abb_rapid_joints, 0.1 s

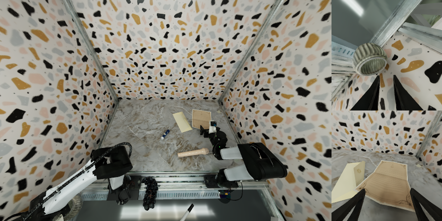R joints 4 88 11 63 3 -3, 356 -287 103, 97 2 -25, 4 -100 6, 94. L joints 122 66 48 -43 9 -105, -129 555 139, -13 49 -86, -69 59 43, 28. Camera -53 60 794, 64 -2 -77, -1 -100 1
T_ROB_R: MoveAbsJ [3.6,88.1,10.6,62.6,2.6,-2.7], vmax, fine, tool0;
T_ROB_R: g_MoveTo 94.2;
T_ROB_L: MoveAbsJ [122.1,65.9,47.9,-42.9,9.0,-105.4], vmax, fine, tool0;
T_ROB_L: g_MoveTo 28.4;

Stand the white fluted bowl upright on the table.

T_ROB_L: MoveAbsJ [124.1,68.4,50.6,-45.0,10.2,-106.6], vmax, fine, tool0;
T_ROB_L: g_MoveTo 27.6;
